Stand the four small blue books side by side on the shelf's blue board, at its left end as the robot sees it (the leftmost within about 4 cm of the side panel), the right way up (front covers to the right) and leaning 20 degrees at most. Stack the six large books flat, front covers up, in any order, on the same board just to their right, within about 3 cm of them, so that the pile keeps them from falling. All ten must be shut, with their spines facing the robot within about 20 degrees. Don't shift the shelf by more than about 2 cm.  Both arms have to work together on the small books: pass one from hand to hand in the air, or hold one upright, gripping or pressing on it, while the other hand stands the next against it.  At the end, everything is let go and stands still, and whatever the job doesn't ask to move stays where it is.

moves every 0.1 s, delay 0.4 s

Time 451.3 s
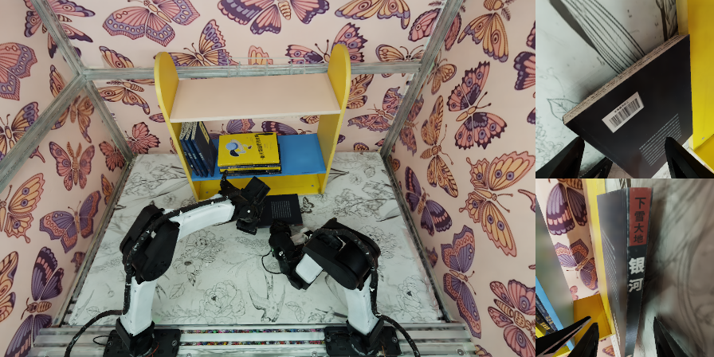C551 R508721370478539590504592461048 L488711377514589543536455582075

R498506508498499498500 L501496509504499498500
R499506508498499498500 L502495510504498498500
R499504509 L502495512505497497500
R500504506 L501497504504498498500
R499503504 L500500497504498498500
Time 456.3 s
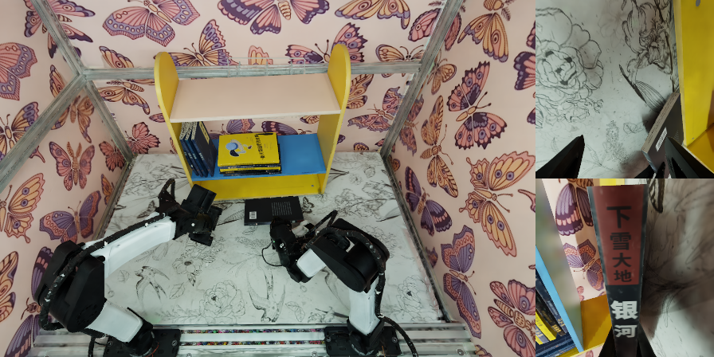C551 R509716374478537590504593463013 L454701363515587547533451580075

R504479482501499491490 L471472508519499495500
R502476482502496487490 L471470509521499494500
R501482483501496487490 L474478505517499495500
R498476486503495485490 L474475503518500494500
R498474488503494482490 L474472505521501493500
R499480492502495484490 L478476504517501494500
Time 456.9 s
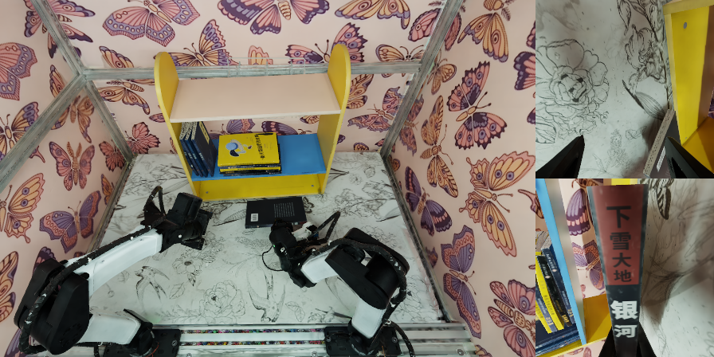C551 R511708367481538591512592464013 L444700361515580558531440574075

R497475495504494484490 L477472504519501494500
R495475498505494482490 L476469505522502493500
R493480499504495486490 L481474503519503494500
R491477500505494486490 L478471504521502494500
R492477501505494484490 L477467505523503494500
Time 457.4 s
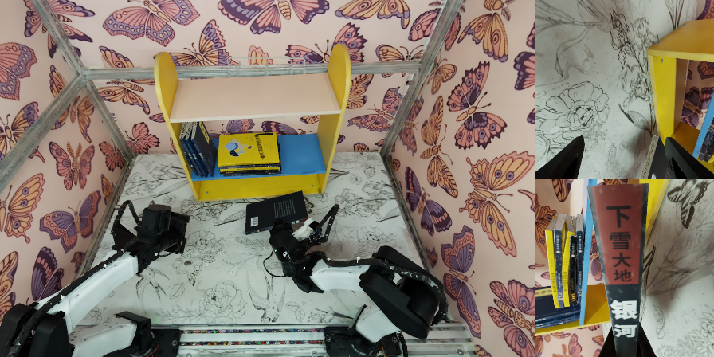C551 R513698362481537591531590470013 L431697360515568571524427564075

R492480502505495487490 L482470504520503495500
R492478502505495487490 L479466504522503495500
R492478502506495485490 L478463505524503496500
R492479502505495487490 L478467503522503496500
R491479503505495489490 L478471502519500499500
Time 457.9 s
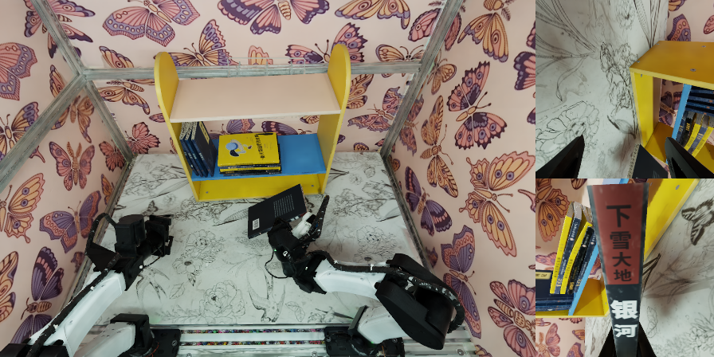C551 R513692361481537591552582477013 L417694358514554583514416552075

R492481503505496491490 L478474502517499501500
R492482503504496491490 L471479501515495502500
R491481503504496491490 L466481500514493503500
R491477503506495488490 L479480501512497503500
R490475503507494485490 L491480503510501504500
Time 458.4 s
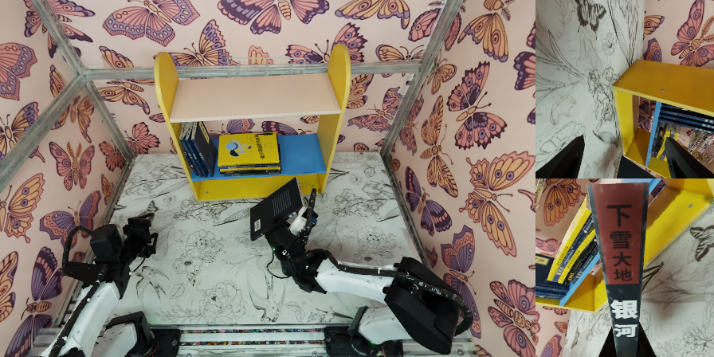C551 R513687361483537591567572484013 L407690358512540591506408539075

R491474503507493482490 L500481504509504504500
R491474503507493480490 L502483504508504503500
R491474503507493480490 L502484503507503503500
R491475503507493479490 L501485503507503503500
R491476503507493479490 L501487502506502503500
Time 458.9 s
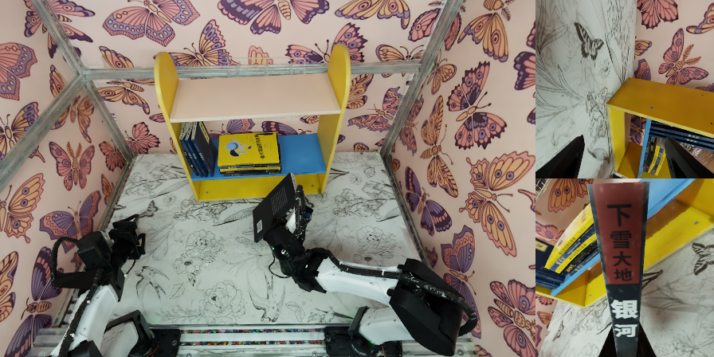C551 R513683361483537592581558492013 L398690357503535594503406535075

R491476503508493478490 L500489502505501502500
R491476503508494479490 L500493501503501501500
R491475502508494479490 L500496500
R491475503508494479490
R491475503508495479490
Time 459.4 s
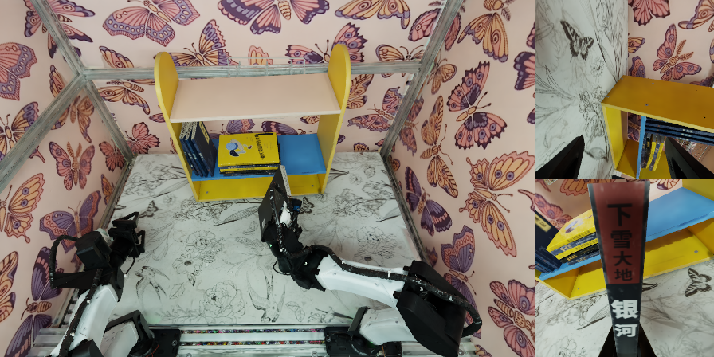C551 R512677361485535592595531503013 L399687358505530595506405530075

R491476503508495479490
R490476503508495479490
R490478503508496479490
R490479503507496479490
R489481504507496479490
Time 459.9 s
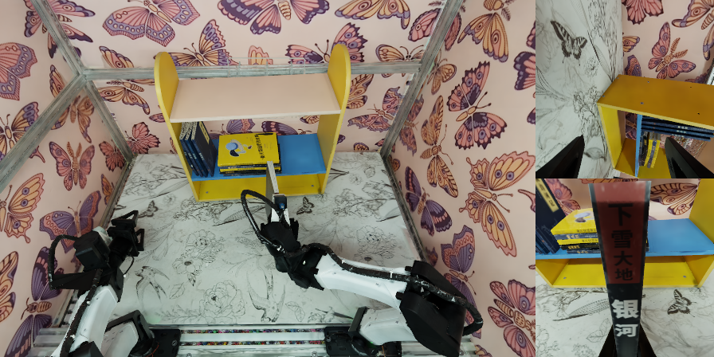C551 R510670362488533594599500513013 L399685358505528596507404528075

R489483504507496478490
R488485504507497478490
R487486504507497478490
R486484505508497479490
R486483505508497480490
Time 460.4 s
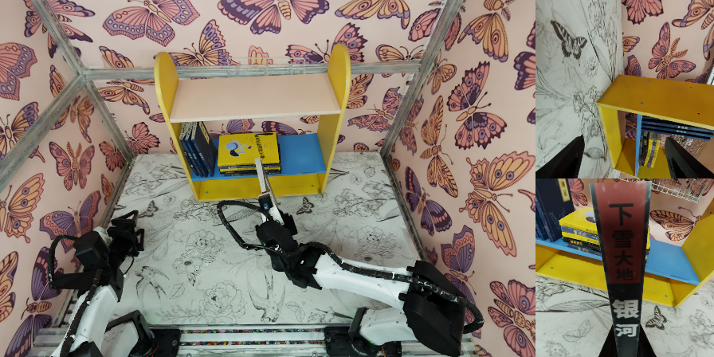C551 R508664361491528596594470518013 L399685358505528596507404528075

R486481505509497480490
R485480505509497481490
R484480506509498481490
R484480506509498482490
R484481507509499482490
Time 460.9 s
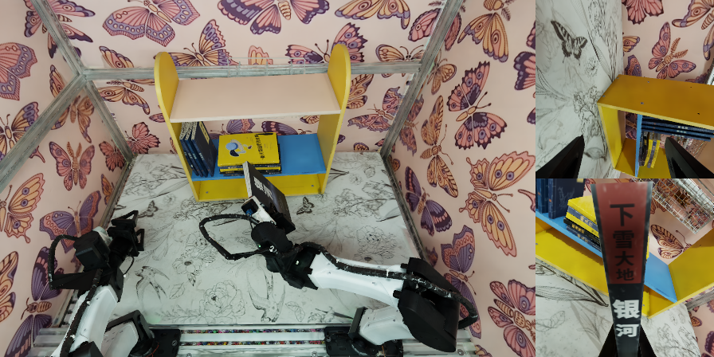C551 R504662361495525597577439520013 L399686358505528596506404528075

R484481507509499482490
R483481507509500482490
R483481507508500482490
R483482508508501482490
R483483508508502481490
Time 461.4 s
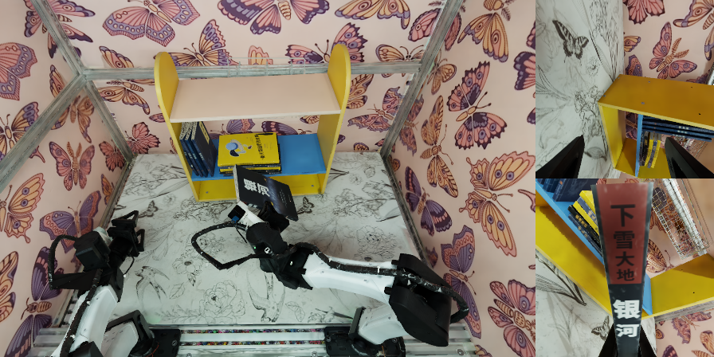C551 R500659361498518598553417516013 L399686358505529596506404528075

R481485509509503481490
R480486509509503481490
R479486509508503481490
R480485509508502483490
R483484507507501489490
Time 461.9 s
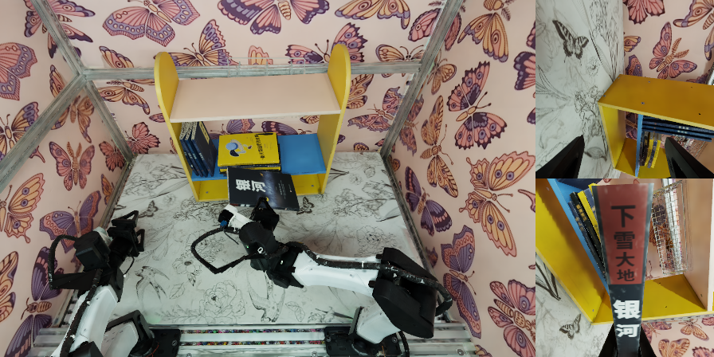C551 R494656363503510599524403509013 L399686358505529596506404528075

R484488506506500495490
R484491506505500500490
R481493506504499503490
R480495506504498504490
R482496505504498505490
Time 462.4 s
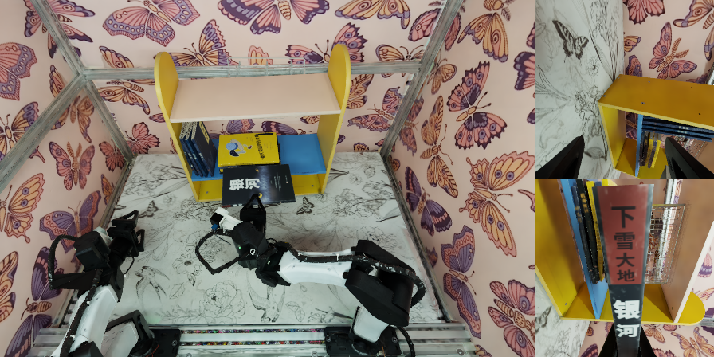C551 R489656365509502600497400502013 L399686358505529596506404528075

R484496504503498505490
R486495503502497505490
R487493503502497506490
R487494503502497506490
R487494502502497506490
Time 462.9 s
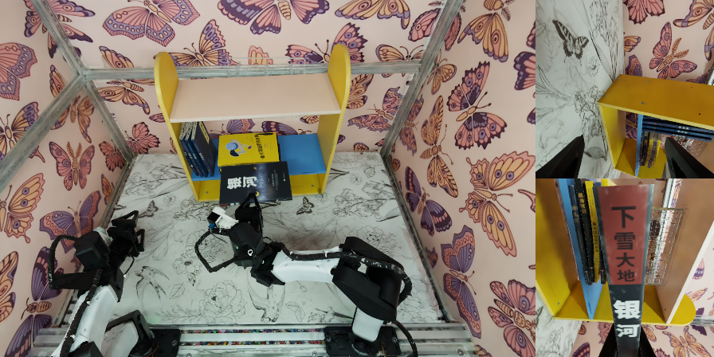C551 R486656366510499599494400500013 L399686358505529596506404528075

R487494502502497506490
R489496502502497505490
R492499502501497504490
R495501501500498502490
R496500501
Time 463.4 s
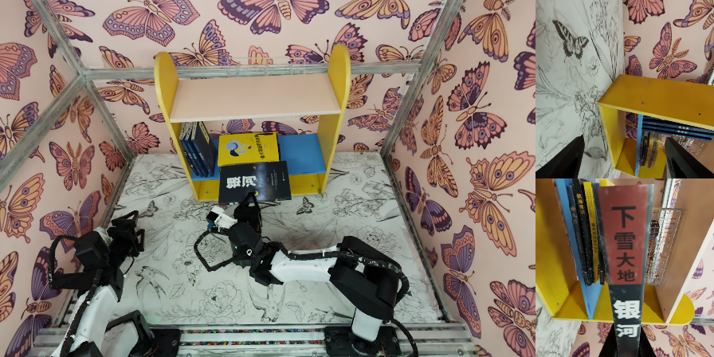C551 R485655366510498599496400499013 L399686358505529596506404528075

R498500501
R499501500
R500502500
R500502500
R500502500
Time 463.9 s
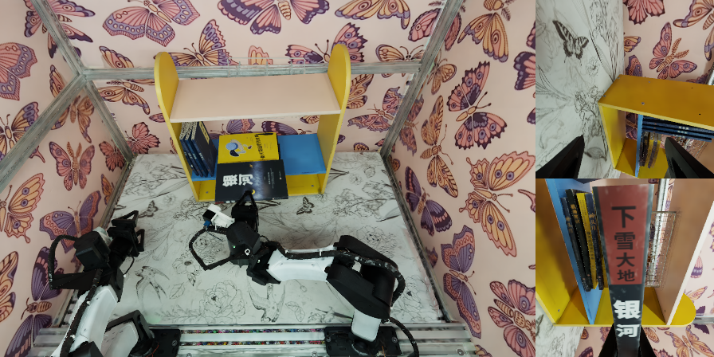C551 R484654366509498600500400498013 L399686358505529596506404528075

R500502500
hold
hold
hold
hold
hold
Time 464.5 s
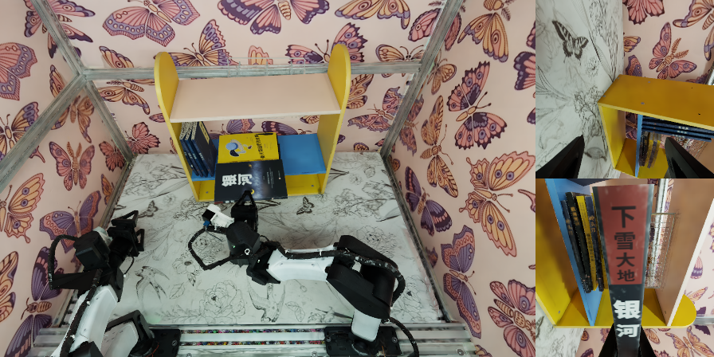C551 R483654366508498600499400498013 L399686358505529596506404528075

hold
R496501514501498501490
R491502529501496501490
R490501532502495501490
R495500539502497501490
R498499540502499502490
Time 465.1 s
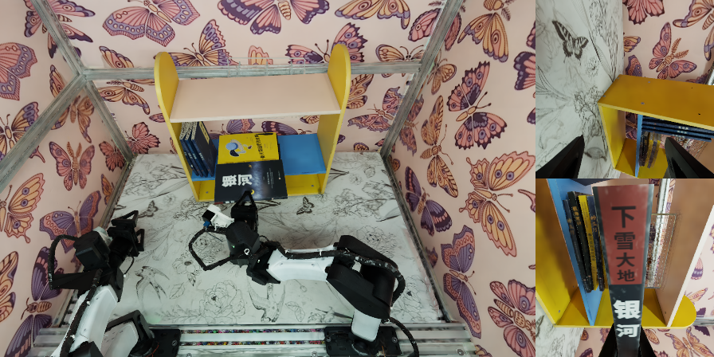C551 R483655366508498600499400498013 L399686358505529596506404528075

R498496534502499502490
R499497536502500502490
R499498538
R499498533
R503499536502502502490
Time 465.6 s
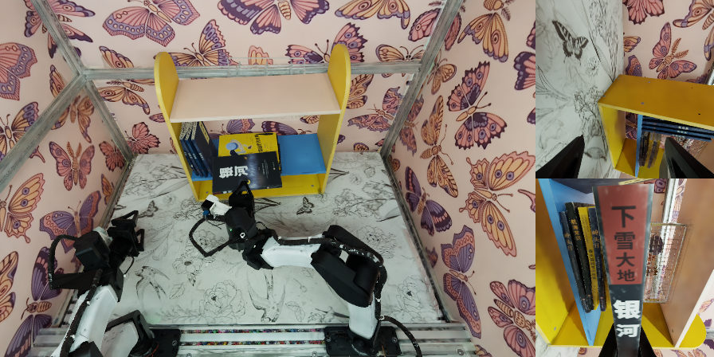C551 R480657381506498600498400498013 L399686358505529596506404528075

R504498535502503502490
R504496534503503503490
R506500527503503502490
R506503520502502502490
R504506512
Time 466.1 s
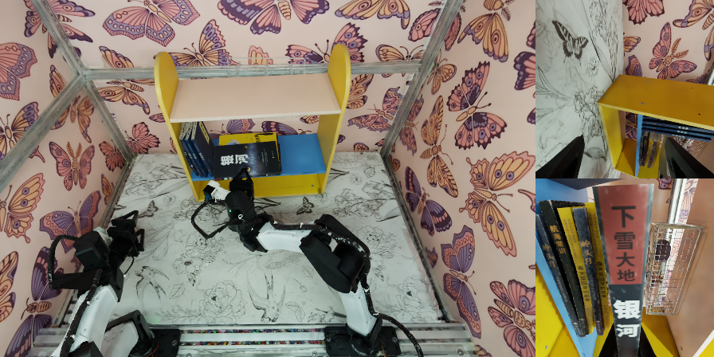C551 R479658394507497600499400498013 L399686358505529596506404528075

R503505507
R504500504503501503490
R505498504502501502490
R505498504
R505497504502501501522
